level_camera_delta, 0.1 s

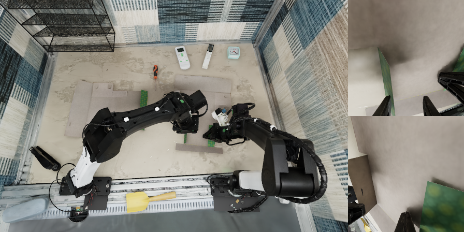R 148 792 221, -68 73 7, 73 68 -8, 0. L 73 764 233, 28 95 -14, 96 -29 -6, 37. Camera 807, 1 93 37, 100 -1 0

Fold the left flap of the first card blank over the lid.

R515522486491501488500 L507510499494497492491
